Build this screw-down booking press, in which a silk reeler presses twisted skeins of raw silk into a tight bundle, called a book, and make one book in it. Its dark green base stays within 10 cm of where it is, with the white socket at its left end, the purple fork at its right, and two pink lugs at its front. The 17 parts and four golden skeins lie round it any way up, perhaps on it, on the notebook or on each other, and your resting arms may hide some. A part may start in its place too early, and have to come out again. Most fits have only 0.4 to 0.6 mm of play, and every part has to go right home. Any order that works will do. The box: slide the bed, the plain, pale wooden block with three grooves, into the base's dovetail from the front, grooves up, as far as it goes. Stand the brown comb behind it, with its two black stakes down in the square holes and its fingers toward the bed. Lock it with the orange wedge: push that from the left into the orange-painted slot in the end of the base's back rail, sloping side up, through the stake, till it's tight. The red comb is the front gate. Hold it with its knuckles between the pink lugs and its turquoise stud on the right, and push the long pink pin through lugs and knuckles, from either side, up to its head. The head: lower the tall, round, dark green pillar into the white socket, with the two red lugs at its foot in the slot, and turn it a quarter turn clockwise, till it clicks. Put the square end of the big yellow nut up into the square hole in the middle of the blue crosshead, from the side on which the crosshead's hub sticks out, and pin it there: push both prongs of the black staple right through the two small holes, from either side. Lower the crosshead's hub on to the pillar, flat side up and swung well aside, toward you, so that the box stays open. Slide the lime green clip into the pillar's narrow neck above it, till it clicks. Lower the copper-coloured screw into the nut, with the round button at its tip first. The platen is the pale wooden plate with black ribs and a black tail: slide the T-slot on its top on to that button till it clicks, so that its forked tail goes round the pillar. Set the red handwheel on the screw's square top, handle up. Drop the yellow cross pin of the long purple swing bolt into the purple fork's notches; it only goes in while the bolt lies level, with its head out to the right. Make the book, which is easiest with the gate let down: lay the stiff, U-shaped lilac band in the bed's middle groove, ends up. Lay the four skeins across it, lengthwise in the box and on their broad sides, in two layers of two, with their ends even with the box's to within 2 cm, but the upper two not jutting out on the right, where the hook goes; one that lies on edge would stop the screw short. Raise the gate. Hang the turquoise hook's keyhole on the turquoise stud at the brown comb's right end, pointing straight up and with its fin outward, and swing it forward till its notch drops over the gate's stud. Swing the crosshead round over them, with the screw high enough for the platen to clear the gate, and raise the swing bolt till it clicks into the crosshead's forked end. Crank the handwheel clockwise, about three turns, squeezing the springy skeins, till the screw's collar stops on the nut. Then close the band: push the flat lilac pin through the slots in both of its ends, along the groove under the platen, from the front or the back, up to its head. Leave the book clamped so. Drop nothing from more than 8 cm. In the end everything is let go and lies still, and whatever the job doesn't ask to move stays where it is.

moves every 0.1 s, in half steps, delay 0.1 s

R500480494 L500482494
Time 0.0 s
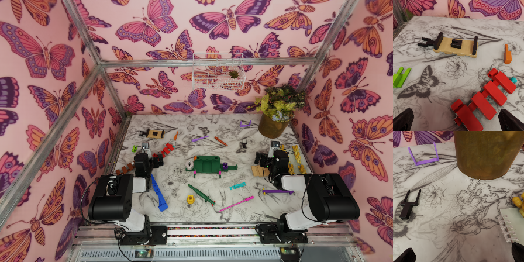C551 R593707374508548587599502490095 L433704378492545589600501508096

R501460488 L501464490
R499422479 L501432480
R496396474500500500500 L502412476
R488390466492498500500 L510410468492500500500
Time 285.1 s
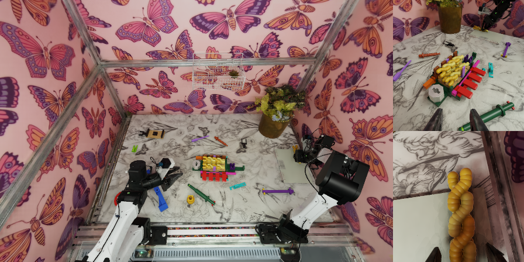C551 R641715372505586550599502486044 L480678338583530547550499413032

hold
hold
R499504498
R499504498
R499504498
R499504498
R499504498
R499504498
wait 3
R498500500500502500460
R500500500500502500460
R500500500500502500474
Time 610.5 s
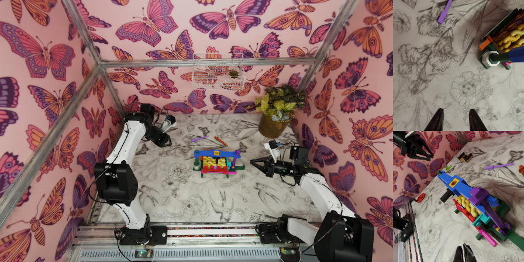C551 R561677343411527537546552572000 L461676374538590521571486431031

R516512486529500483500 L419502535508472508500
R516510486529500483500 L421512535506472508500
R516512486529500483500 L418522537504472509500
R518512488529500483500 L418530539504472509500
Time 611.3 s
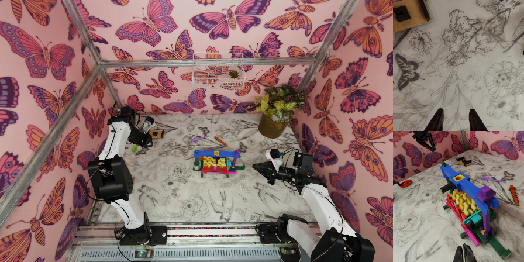C551 R563678338413527542547517586000 L435684378523594524590489457031

R512510486521498489500 L414532546505472512500
R510510486517498492500 L411530547505472512500
R509506488512498493500 L409526549507472512500
R509508490505500497500 L408522551509472515500
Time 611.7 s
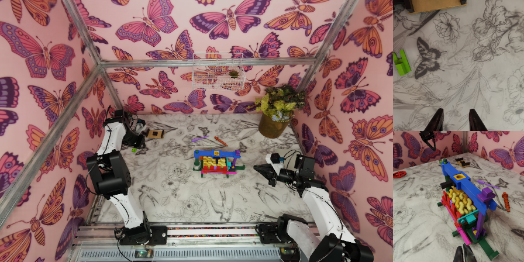C551 R564678337415528544546501589000 L422692380516597521595491472031

R506508491 L407518555511472515500
R506508493 L407516555511472515500
R507508496493502504500 L431504551512480511500
R507508496493502504500 L442510547512484511500
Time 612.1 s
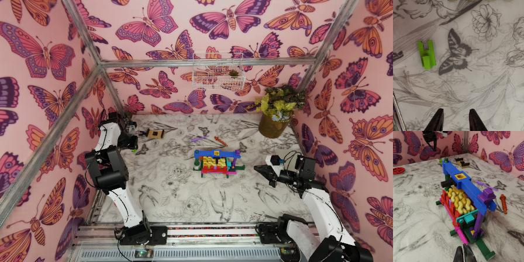C551 R564678337415528545545496589000 L409698382508598519599495486031

R505508495493502504500 L455512546512488509500
R501504496495500503500 L455516548512490509500
R500502498 L457516549512490509500
R500502498 L461506546514492510500
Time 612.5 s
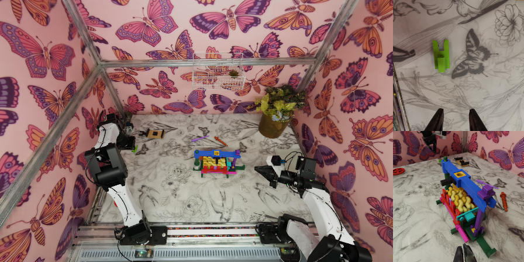C551 R565679336415528545546499589000 L404703384505598518600496492031

L470502544516494508500
L478500544516498508500
L481504541515498506500
L484510537511500505500
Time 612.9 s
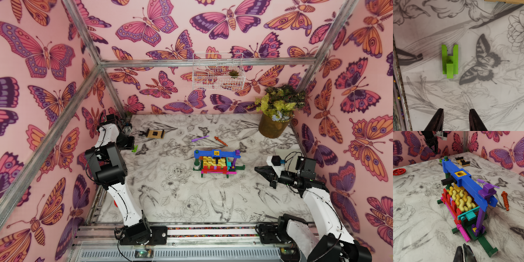C551 R565679336415528544546500589000 L402705386502598519600499495031

L485514533511500505500
L488516532511500505500
L488510532511500505500
L488506530511500505500
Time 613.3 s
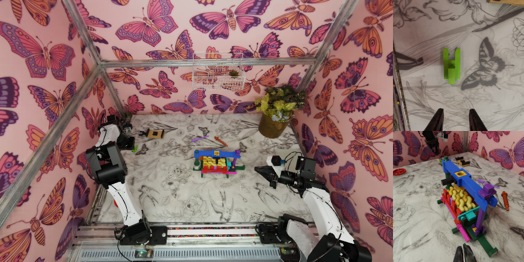C551 R565679336415528544546500589000 L401708387502598520600499495031

L489502528509500504500
L491500527509500504500
L491500527510500502500
L491498527510500502500
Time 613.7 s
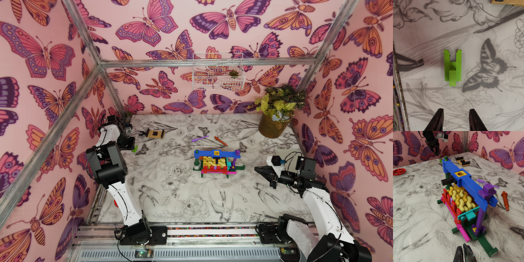C551 R565679336415528544546500589000 L401708387502598520600499495031

L492498523510500502500
L495494519508500502500
L497492514506500501500
L498494508
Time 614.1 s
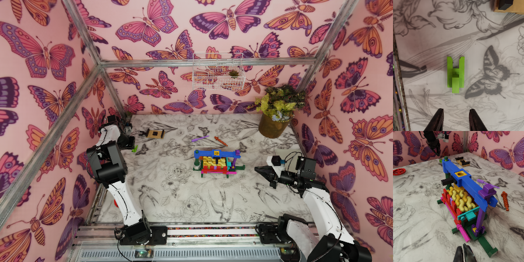C551 R565679336415528544546500589000 L400709389501597523600500495031

L499494506
L499496504
hold
hold
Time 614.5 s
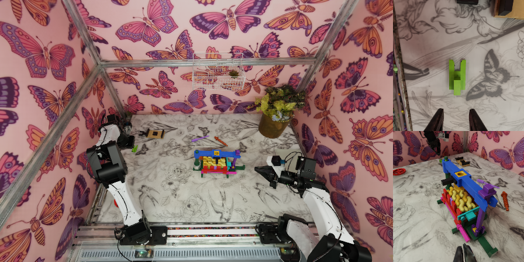C551 R565679336415528544546500589000 L400708390500597524600501496031

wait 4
L501512502
L501524504
L500536508
L501542511
L503532505
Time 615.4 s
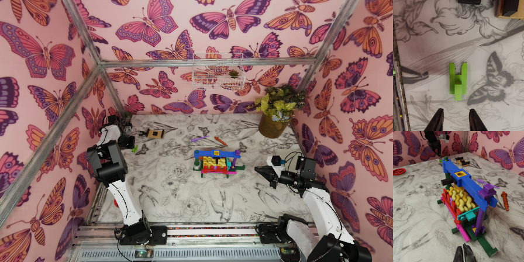C551 R565679336415528544546500589000 L399711392500597524600501496031

L504532501
L502530499
L504534499
L505530497
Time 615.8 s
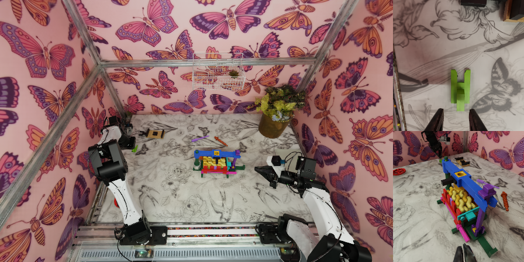C551 R565679336415528544546500589000 L399714393500597525600501496031

L505530495
L505526497
L507528498
L507532496
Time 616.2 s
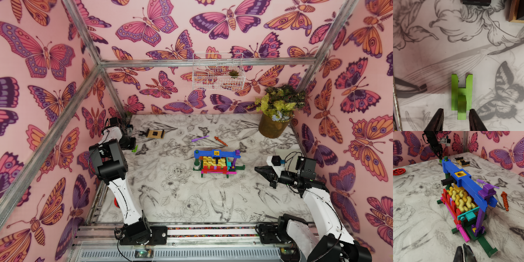C551 R565679336415528544546500589000 L399716394500597525600501496031

L508528494
L508522494
L508516494
L508514494
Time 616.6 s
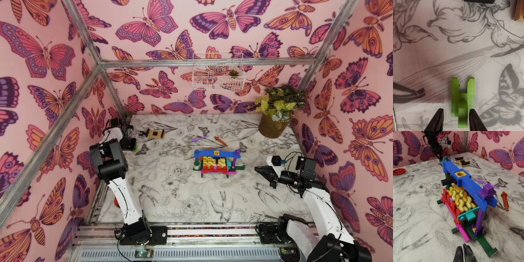C551 R565679336415528544546500589000 L398719394500597525600501496031

L508514492
L508514492
L508512492
L507506496
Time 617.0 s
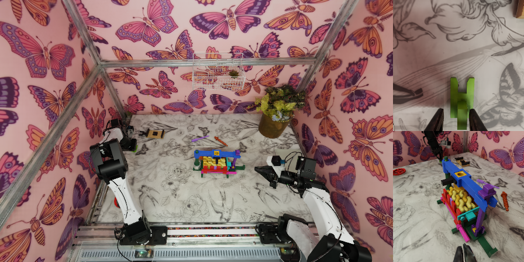C551 R565679336415528544546500589000 L399720394500597524600501496031

L504502499
hold
hold
hold
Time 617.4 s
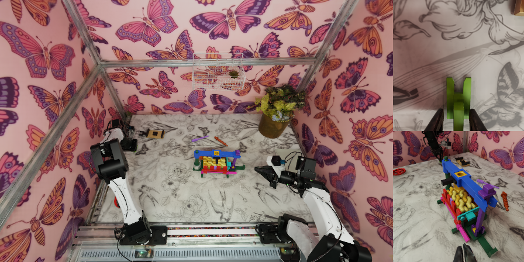C551 R565679336415528544546500589000 L400720393500597524600501496031

L498500500500500500470
L498500500500500500470
L498500500500500502488
L498500500500500502492
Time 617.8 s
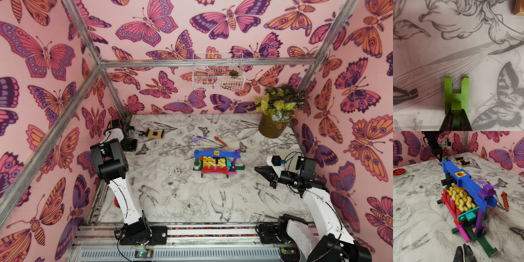C551 R565679336415528544546500589000 L400720393500597524600501496009

L498500500500500502492
L498500500500500502492
R484496500500504502500 L499480498
R468494498501508504500 L499460498
R451492498501514504500 L503430497
R443490504499520506500 L507402496
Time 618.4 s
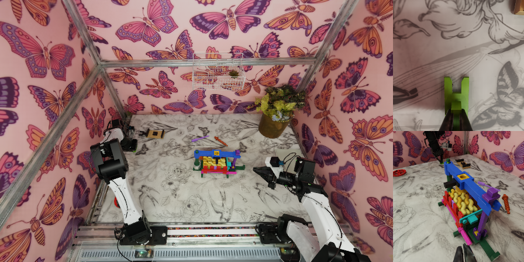C551 R561679334414526545546498589000 L400720393501597523600500496009

R463488517497524505500 L506402500
R471488526496528507500 L528406487505500503492
R474488528496532507500 L548414473505498503492
R467492523498530508500 L565422463
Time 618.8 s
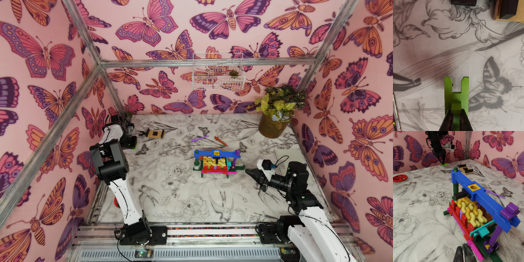C551 R552677332415524548548497587000 L403712393501597523600500495009

R466490520500530508500 L575430455
R471486526502534507500 L572436454
R472482528504534507500 L569442456
R486486530502532507500 L543452468503494503492
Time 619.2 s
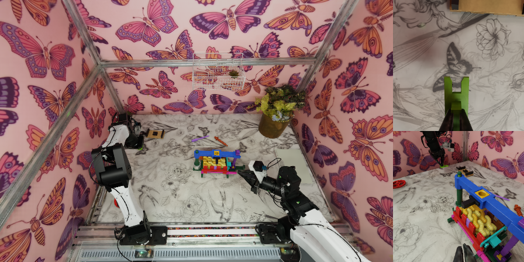C551 R543676331417522551552498585000 L416705386502597523600500494009

R488488530502532507500 L543452470503494503492
R481488526502532507500 L548452465503494503492
R466486518504528507500 L561450456503496503492
R480486522506526508500 L548452467506496501492
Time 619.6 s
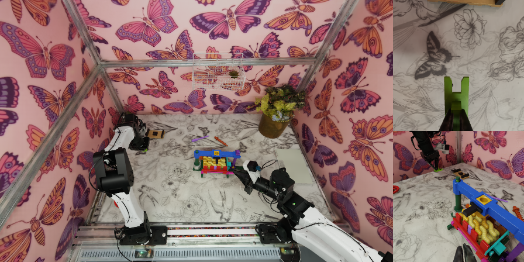C551 R538675331421522557558499581000 L425701382502598522600500494009

R483478527508530510500 L545450468506496501492
R475470525509532513500 L546454464503494503492
R459468516509530513500 L559454455503494503492
R472460520511528515500 L548456465503496503492
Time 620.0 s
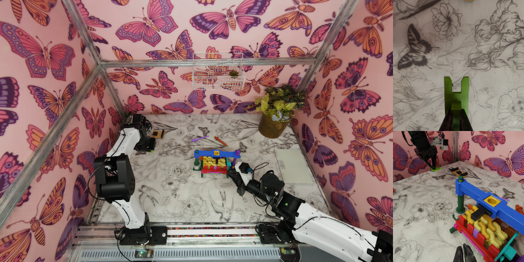C551 R531677330424523561562499578000 L435697377502597523600499494009

R482452529510530517500 L547456462503494503492
R485442527512530519500 L545456462503492503492
R474434522513526522500 L555454454503492503492
R477444517512520519500 L545458462503494503492
